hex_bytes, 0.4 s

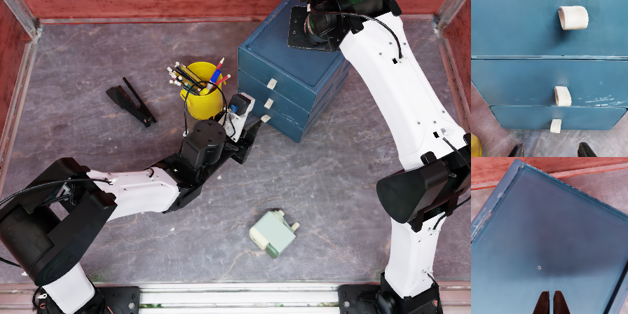R 144 561 488, 9 82 57, 99 -1 -13, 3. L 23 710 387, 56 33 76, 80 1 -59, 40. Camera 822, -1 92 39, 100 1 0

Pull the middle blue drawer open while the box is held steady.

800800800800800800FB38CC8889A27EF80F81892F
